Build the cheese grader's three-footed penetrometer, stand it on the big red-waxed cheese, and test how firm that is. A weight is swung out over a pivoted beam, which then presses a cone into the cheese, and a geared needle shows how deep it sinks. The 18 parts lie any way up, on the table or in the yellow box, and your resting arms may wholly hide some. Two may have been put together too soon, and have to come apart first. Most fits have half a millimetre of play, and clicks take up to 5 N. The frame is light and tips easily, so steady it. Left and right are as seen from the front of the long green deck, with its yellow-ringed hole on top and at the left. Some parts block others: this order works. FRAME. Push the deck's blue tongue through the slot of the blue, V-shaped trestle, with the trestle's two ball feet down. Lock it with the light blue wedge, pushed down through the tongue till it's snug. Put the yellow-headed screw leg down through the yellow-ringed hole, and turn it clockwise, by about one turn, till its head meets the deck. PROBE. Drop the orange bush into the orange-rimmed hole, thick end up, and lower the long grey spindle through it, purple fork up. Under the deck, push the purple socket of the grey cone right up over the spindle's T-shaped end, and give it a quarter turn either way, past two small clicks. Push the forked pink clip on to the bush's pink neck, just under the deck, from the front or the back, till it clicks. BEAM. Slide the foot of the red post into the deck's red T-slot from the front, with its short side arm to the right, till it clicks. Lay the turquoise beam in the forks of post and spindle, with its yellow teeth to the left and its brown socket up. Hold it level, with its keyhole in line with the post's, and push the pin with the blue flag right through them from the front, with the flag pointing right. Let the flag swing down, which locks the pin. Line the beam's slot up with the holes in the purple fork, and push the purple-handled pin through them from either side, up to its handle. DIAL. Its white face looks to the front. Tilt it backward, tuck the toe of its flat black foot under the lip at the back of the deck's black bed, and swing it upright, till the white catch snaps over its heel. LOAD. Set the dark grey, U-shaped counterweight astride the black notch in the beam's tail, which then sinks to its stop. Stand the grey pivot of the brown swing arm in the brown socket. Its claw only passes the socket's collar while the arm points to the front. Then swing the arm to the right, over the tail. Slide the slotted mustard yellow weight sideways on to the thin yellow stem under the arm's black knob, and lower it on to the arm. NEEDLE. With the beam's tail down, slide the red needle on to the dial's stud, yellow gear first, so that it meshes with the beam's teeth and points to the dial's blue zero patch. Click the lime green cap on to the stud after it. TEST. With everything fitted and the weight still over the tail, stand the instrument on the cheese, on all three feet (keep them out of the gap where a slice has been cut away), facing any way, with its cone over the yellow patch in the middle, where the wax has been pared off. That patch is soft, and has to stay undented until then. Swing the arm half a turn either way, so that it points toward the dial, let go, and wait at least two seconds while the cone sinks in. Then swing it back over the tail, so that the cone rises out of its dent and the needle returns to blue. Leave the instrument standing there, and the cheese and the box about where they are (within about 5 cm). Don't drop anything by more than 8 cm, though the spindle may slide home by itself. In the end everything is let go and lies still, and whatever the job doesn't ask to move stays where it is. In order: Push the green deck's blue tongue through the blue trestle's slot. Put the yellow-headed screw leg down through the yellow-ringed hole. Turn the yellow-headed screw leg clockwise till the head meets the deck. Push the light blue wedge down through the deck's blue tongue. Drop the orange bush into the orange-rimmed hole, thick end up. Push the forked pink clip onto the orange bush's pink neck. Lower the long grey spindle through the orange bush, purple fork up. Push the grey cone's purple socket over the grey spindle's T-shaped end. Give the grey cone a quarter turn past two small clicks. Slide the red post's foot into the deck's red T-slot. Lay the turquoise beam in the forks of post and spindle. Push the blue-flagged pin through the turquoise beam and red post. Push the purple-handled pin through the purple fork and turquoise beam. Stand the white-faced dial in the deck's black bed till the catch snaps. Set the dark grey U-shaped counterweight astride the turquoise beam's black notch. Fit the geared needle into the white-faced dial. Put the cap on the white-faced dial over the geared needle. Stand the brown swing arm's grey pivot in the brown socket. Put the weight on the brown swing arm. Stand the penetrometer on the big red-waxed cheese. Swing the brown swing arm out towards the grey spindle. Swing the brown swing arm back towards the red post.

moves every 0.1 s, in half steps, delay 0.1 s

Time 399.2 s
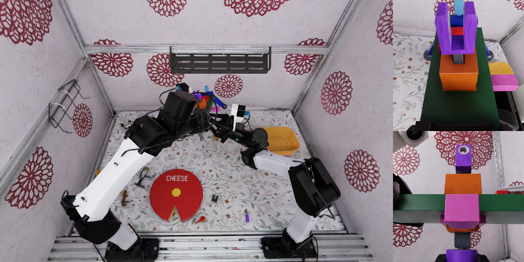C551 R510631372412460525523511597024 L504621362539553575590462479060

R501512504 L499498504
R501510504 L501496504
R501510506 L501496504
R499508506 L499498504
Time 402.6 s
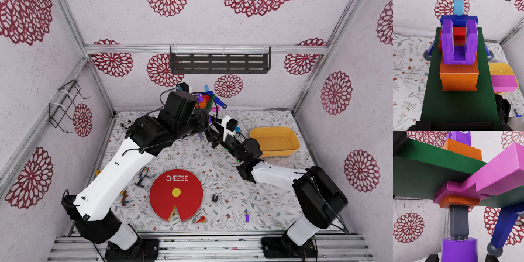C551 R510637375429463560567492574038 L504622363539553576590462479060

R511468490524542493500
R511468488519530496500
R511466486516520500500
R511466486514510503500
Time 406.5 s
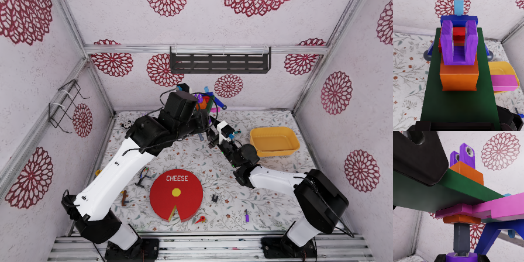C551 R511634373441459569580481557024 L504622362539553575590463480060

R496502499486470507490 L500494502
R497502497484464509490 L500494502
R495502497484460509490 L500494502
R494502499484458509490 L498494501
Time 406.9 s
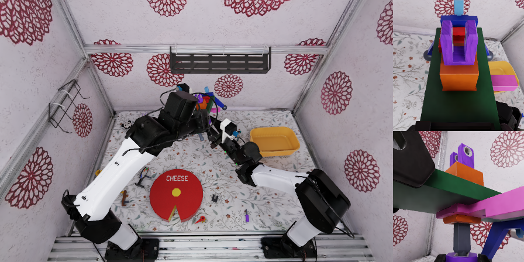C551 R511634373434460563572487568024 L504622362539554575590462479060

R492502498482456508490 L498494501
R492500500482454508490 L497492503
R491500502481454510490 L497492503
R489500502483454510490 L497492503
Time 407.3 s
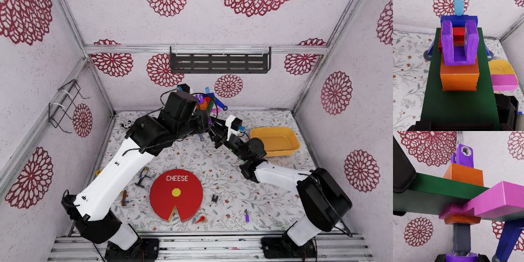C551 R511634372424461552558496582024 L504622362540554574590462479060

R489500502483454510490 L497494503
R491500502483454510490 L497494503
R494500501483454510490 L497494503
R494500501483454510490 L500494502
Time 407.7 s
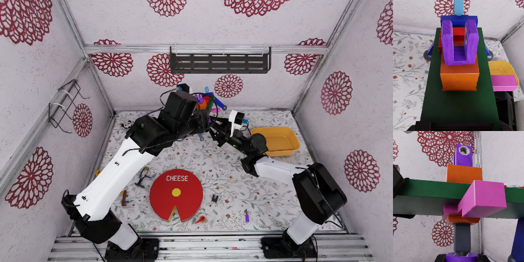C551 R511634372416461538539506592024 L504622362539554575590463479060

R494502501488466507490 L500494502
R494502501493478504490 L500496502
R496502499498488501490 L500494500
R497502503500492500490 L500496500
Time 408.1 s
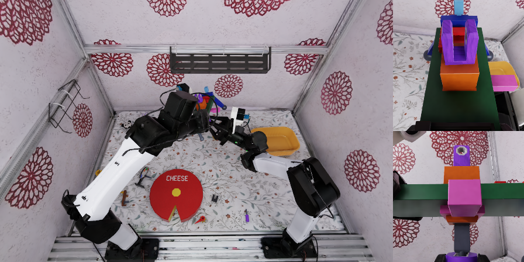C551 R511634372413459529525513596024 L504622362539553575591463480060

R497502503502494499490 L500496500
R497502503 L500496500
R497502503 L500496500
L500496500
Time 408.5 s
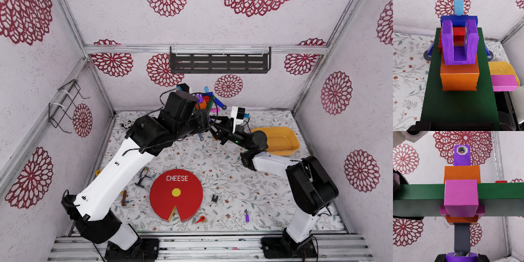C551 R510634372412459526522513597024 L504622363539553575591463480060

L500496500
L502496500
L502496500
R500502502498500500514 L502496500
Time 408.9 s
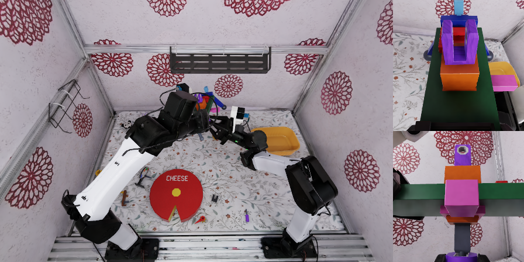C551 R510634372412459525522512597024 L503622363539553575591463480060

R500502502498500500514
R500502502498502500511
L499510496
R502494500 L499524494492502506490
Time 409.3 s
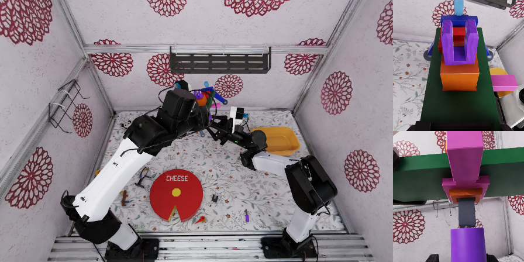C551 R510635372411461525521513597037 L504618363540549578589460479060

R502494500 L499528496492502506490
R502494500 L501528496492502506490
R504492499 L499528496492502506490
R504492499 L501526496492502506490
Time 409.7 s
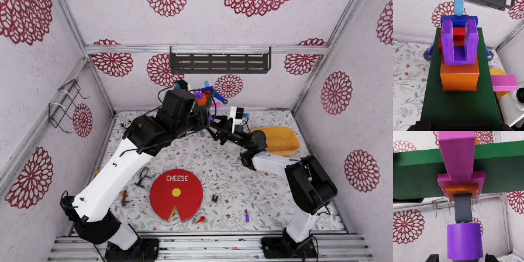C551 R510635372412461525522514597037 L504618363540549578589460479060

R502494499 L501522496493502504490
R501494496 L501514496
R501496496 L502508499
R503496497 L502504499
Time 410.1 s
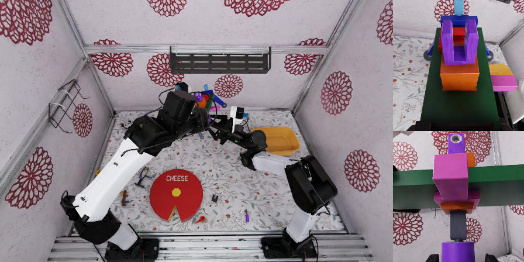C551 R510635373412460526523514596037 L503621363539552576590462479060

R503496497
R501496494
R501496494
hold
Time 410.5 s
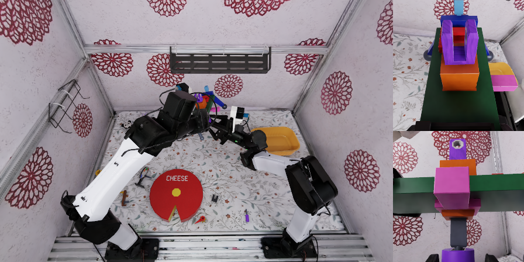C551 R510634373412460526523514596037 L504622363540553575590462479060

hold
hold
hold
R506506499 L500502498
R517508498 L499508496
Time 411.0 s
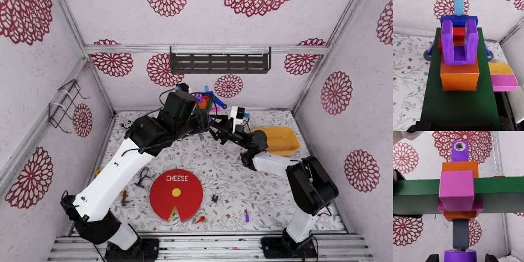C551 R510634372412460526523513596037 L504622363540553575590462479060

R527512492 L499508498
R536510488 L502500500
R540506485 L505490503
R541504483504498501500 L505488503
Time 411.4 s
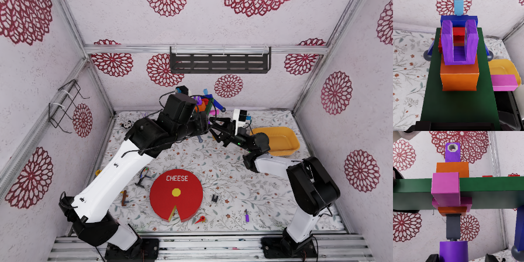C551 R514638372412462528524514596037 L503624362539554574591463480060

R539506480 L505490503
R537506480 L505490503
R524500483504494501500 L491516514507516504490
R513496487504494501500 L476546525510534509490
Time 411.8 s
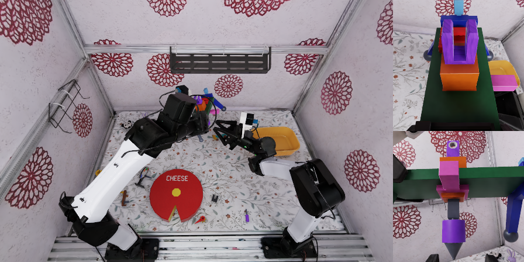C551 R520640370412462529526514596037 L503624362540553575590462479060

R507492489502494500500 L458588538513554515490
R504494491 L458608541518568519490
R503494495 L474614541525582516490
R503496497 L489612537530590513490
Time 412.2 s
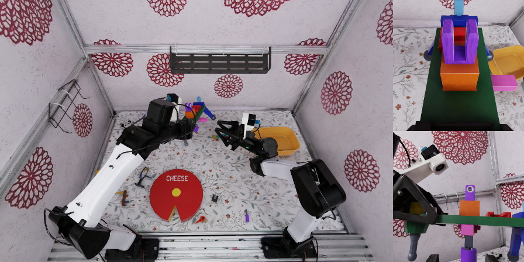C551 R521640369412462528524513596037 L490641369546557568589470465060

R502498499 L496606534535594508490
L496602534538594505490
L493616537536592502490
L490628533533588501490
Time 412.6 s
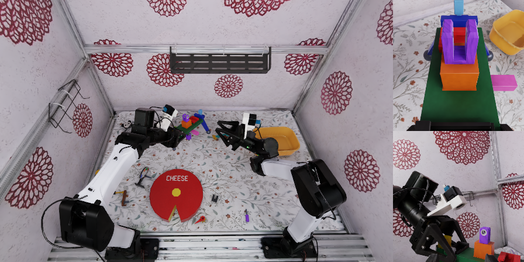C551 R521639369412462526523513596037 L482661377563555555573481435060

L486636525529582499490
L486636517528578496490
L488628509527568492490
L489618504523560489490
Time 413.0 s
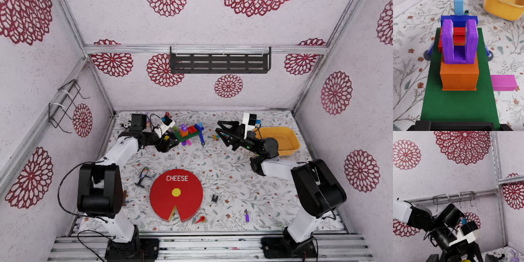C551 R521639369411462526523513596037 L475685386574554540551494414060

L497588497518548486490
L503564495514540483490
L513536489509530479490
L521524482501524478490
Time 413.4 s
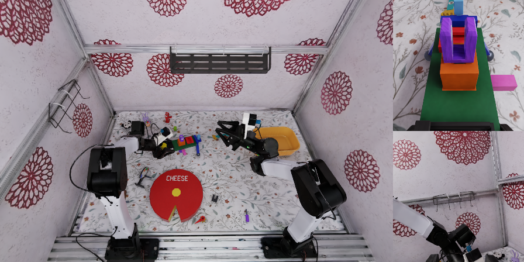C551 R521639369411462526523513596037 L470703389578554532535505407060

L522526476493518478490
L520536474487516478490
L519534470482512479490
L516532467480512481490
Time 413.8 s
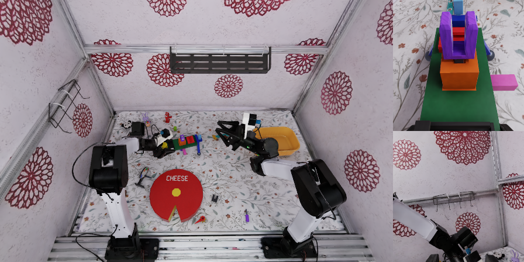C551 R521639369411462526523513596037 L471704391581549532530512405060

L515530462477510484490
L513530460475510484490
L513530460473508483490
L513530460473508483490
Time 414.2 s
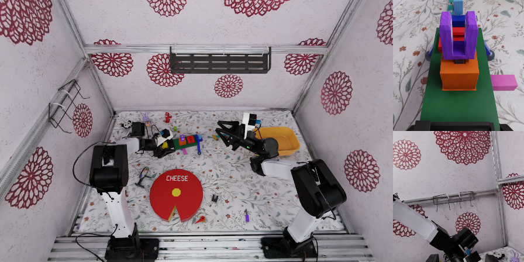C551 R521639369411462526523513596037 L471704392581548532530513405060

L513528462475508486490
L512524464476506488490
L510518467479504493490
L506514473482502496490
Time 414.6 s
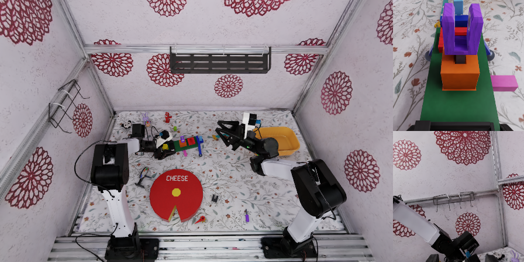C551 R521639369412461526523513597037 L472706390585545529527509404060

L505514477482502498490
L505514479482500498490
L502514482484500498490
L499514487486498499490
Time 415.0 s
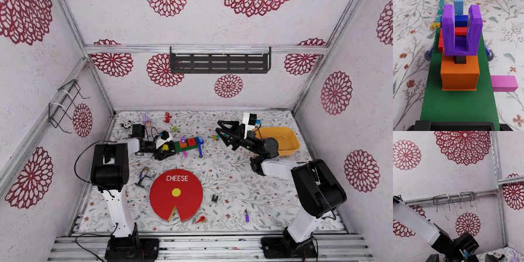C551 R521639369412461526523513597037 L473706389586544526526507404060

L498514491489498502490
L497514493491498502490
L497514495493498503490
L497512497493496503490
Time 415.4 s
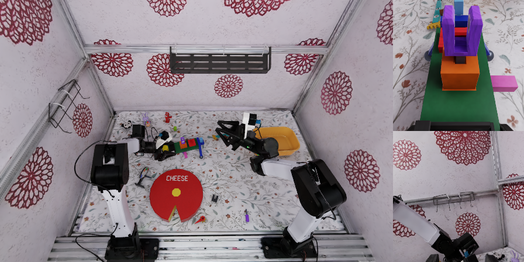C551 R521639369412461526523513597037 L473706388586544525526504403060

L499512498493498503490
L498508500498498501526
L498504500502500500526
L499500506506500499518
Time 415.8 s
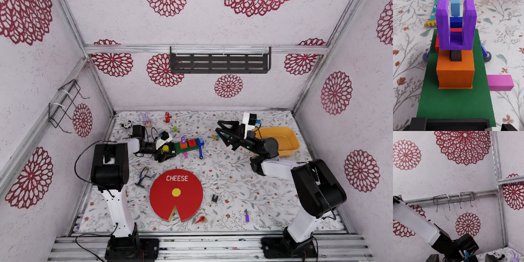C551 R521639369412461526523513597037 L473707386587545523526499403075

L498486516516500502500
L499480522520500501500
L497480522520502503500
L497480522522502503500
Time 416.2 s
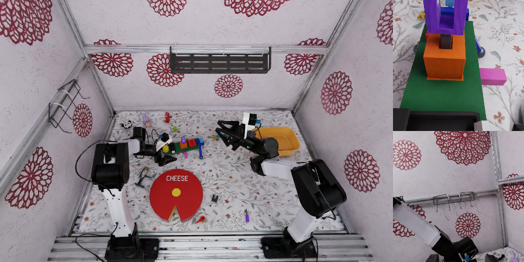C551 R521639369412461526523513597037 L473709385587545521526494404084

L499480522522502503500
L499480522520502503500
L499480520520502503500
L498482518516500502500
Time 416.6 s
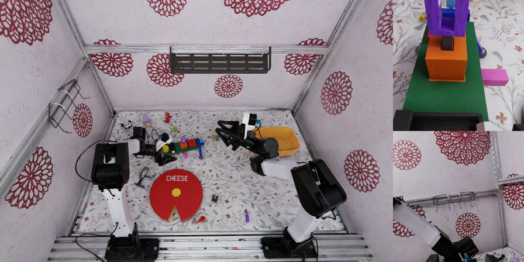C551 R521639369412461526523513597037 L473709385587545522526496404084

L499484514512500501500
L498486510508500500500
L499488506
L499488504
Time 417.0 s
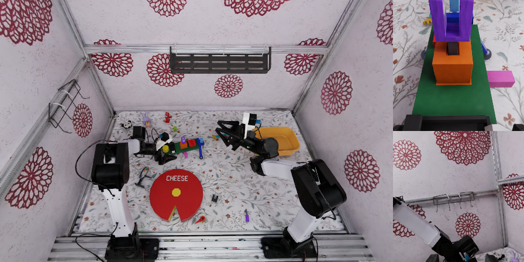C551 R521639369412461526523513597037 L473708387587544524526501403084

L501490502
L500492502
L500494500
L500494500
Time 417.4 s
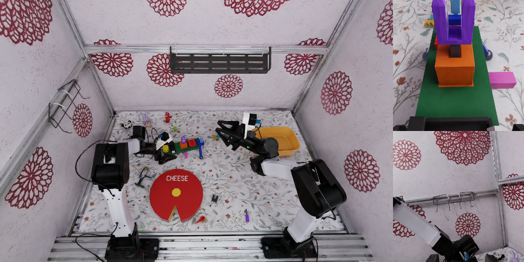C551 R521639369412461526523513596037 L473708387587544524526502403084

L500494498
L500496498
hold
hold
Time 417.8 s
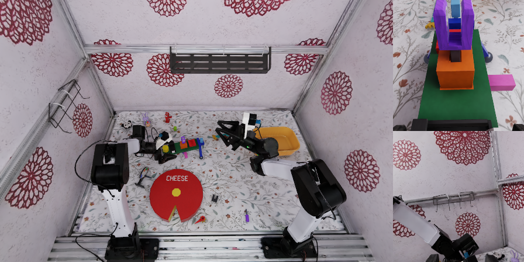C551 R521639369412461526523513596037 L473707387587543524526503403084

hold
L500504498
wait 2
L500496498
L499490498500500500500
L499474498
L500460498
L500448500
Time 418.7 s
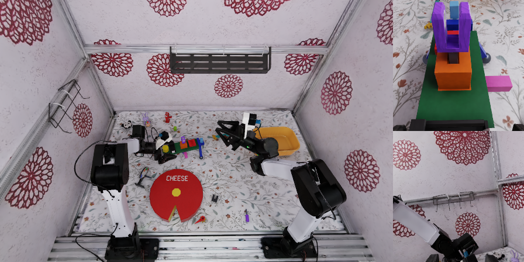C551 R521639369412461526523513596037 L473705387587543524526502403084

L500446500
L500450498
L501454494
L495452511494492507500
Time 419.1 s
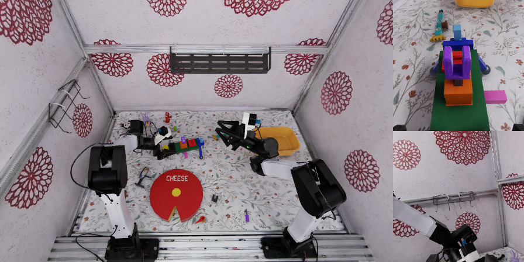C551 R521639369412461526523513596037 L473696388587543525526505403084

L489448530493484513500
L475462572495460521500
L462480604495440530500
L454508629498422526500
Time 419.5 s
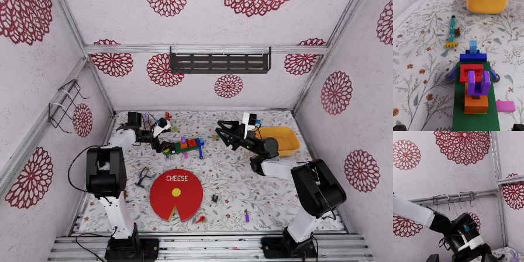C551 R521639369412461526523513596037 L471688393582547532534506406084

L449520648503410521500
L445530658512402509500
L440542661519398498500
L437562656522398485500
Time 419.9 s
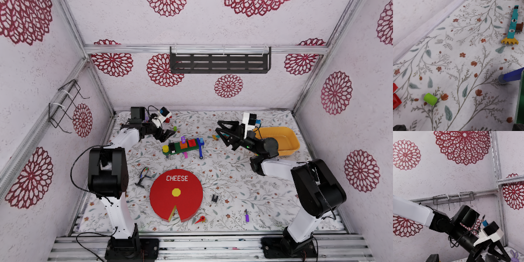C551 R521639369412461526523513596037 L466687411560552560565512425084

L435572647526398475500
L439568632532408468500
L442556618537416465500
L450546591536434469500
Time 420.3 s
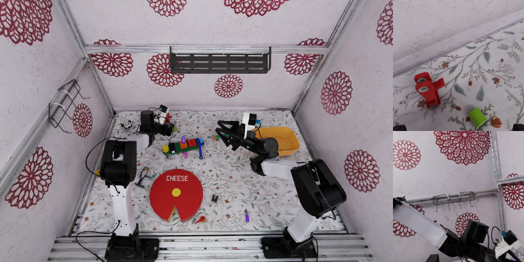C551 R521639369412461526523513596037 L461700430534543584591509459084

L457538572535446473500
L468506550531464482500
L478484534525474489500
L484476523520482494500
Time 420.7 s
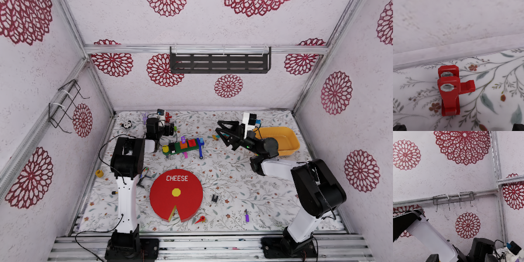C551 R521639369412461526523513596037 L456709438519533592598502479084

L490482518515486497500
L491492512513490499500
L491500510508490500500
L494506509506492499500
